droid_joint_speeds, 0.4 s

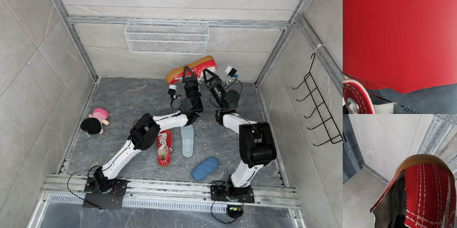R joints 11 99 54 72 -23 75, 463 -146 360, 73 54 41, 56 -13 -82, 0. L joints -51 147 118 77 -60 -63, 482 -67 326, 88 27 38, -43 18 88, 86. Camera -174 -27 938, 56 3 -83, 6 -100 0

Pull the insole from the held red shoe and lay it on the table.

[0.00, 0.09, 0.04, 0.09, -0.06, 0.01, 1.00, 0.00, -0.01, -0.02, 0.01, 0.00, 0.00, 0.52]
